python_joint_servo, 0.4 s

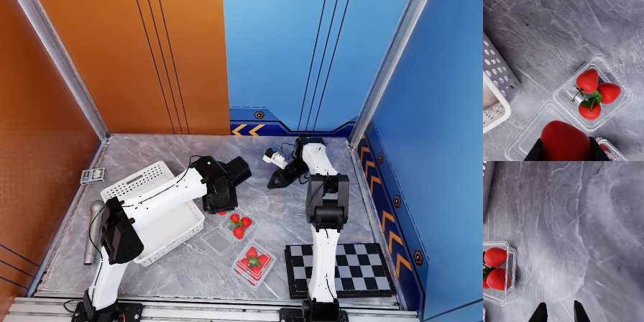R joints 1 134 113 -73 -40 -47, 438 -196 80, -6 63 -77, 72 -51 -47, 23. L joints -51 123 121 -81 -8 -62, 295 -22 148, 18 0 -98, 18 -98 3, 35. Camera -141 -108 920, 64 3 -77, 3 -100 -1
right.servo_j([0.018, 2.333, 1.970, -1.282, -0.693, -0.825])
right.gripper.move(0.023)
left.servo_j([-0.885, 2.152, 2.105, -1.413, -0.138, -1.077])
left.gripper.move(0.035)

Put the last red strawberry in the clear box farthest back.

right.gripper.move(0.022)
left.servo_j([-0.924, 2.247, 2.045, -1.328, -0.122, -1.117])
left.gripper.move(0.028)
